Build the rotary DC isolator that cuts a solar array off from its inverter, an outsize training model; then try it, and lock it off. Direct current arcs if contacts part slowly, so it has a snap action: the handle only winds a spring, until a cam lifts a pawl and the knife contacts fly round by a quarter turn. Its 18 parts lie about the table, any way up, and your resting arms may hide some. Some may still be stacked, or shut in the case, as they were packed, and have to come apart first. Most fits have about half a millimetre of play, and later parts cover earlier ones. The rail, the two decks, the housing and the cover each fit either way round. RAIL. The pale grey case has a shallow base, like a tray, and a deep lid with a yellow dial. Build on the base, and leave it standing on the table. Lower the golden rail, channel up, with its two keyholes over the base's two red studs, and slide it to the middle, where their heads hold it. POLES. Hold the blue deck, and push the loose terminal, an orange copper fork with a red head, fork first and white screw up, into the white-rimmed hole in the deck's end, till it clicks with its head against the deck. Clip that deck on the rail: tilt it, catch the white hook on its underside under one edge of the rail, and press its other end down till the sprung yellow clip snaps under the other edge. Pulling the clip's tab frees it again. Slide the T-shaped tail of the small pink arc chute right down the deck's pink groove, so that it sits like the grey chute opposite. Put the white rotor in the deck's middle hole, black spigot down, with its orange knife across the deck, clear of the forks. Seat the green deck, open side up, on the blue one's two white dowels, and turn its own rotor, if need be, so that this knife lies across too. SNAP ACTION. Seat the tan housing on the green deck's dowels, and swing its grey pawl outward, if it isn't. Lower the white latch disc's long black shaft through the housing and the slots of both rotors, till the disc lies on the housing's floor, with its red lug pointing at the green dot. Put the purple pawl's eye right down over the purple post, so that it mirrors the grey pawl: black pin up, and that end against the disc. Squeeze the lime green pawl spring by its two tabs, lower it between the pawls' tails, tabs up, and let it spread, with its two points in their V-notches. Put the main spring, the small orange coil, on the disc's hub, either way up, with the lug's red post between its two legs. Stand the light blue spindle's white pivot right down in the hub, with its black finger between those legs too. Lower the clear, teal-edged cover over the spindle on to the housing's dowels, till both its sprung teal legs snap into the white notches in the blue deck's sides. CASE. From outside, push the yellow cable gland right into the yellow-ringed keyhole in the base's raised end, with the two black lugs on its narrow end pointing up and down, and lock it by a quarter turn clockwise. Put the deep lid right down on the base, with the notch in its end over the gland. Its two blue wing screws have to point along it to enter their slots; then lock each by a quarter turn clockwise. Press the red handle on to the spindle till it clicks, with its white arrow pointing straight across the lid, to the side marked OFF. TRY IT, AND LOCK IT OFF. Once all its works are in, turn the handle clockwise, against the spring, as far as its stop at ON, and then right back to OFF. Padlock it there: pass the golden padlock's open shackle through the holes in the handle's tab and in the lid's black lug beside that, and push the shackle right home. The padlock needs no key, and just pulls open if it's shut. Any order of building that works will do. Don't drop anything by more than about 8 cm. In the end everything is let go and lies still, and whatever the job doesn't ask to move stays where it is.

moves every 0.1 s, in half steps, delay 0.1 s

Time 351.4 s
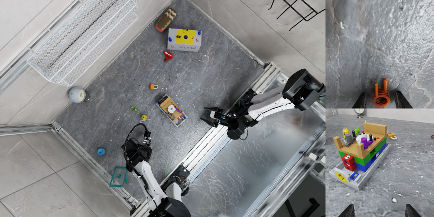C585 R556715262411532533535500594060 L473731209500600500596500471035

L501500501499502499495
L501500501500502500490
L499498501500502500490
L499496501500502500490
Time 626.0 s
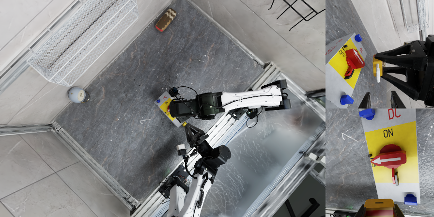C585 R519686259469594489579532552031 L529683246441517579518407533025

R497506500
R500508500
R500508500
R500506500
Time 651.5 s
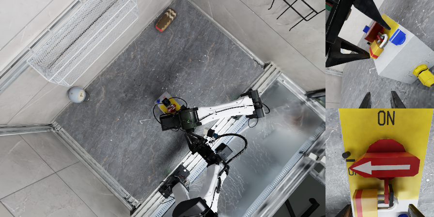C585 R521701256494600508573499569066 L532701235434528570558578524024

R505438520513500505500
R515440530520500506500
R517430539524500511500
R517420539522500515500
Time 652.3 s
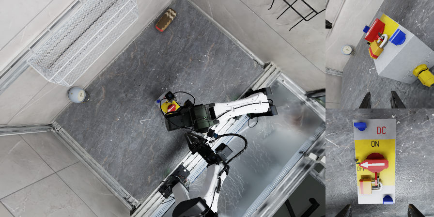C585 R521681262483597519573500568066 L532701235434528570558578524024

R505476511508498506500
R503482509507498504500
R501482507506498506500
R501482507506498506500
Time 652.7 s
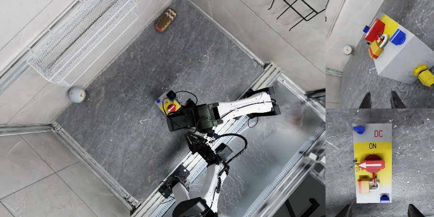C585 R522680263482596521573499568066 L532701235434528570558578524024

R501482504506498506500
R501484504504498504500
R501486501
R501492501
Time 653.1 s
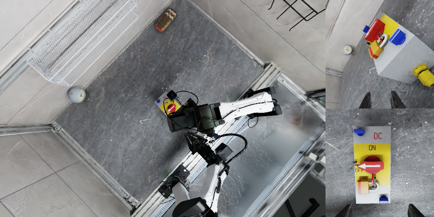C585 R522678264480595522573499569066 L532701235434528570558578524024

hold
hold
hold
hold
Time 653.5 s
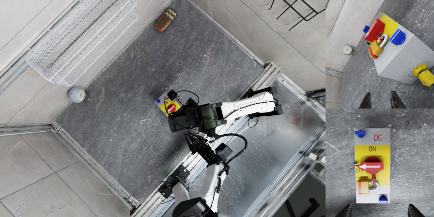C585 R522677264479595523573500569066 L532701235434528570558578524024

hold
hold
hold
hold
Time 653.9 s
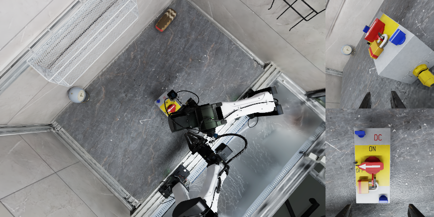C585 R522677264479595523573500569066 L532701235434528570558578524024

hold
hold
hold
hold
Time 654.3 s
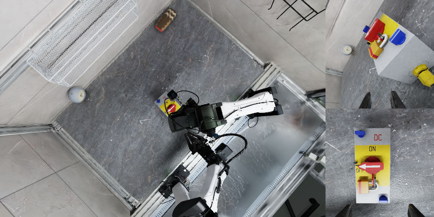C585 R522677264479595523573500569066 L532701235434528570558578524024

hold
hold
hold
hold
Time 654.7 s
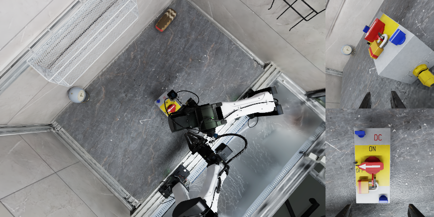C585 R522677264479595523573500569066 L532701235434528570558578524024

done
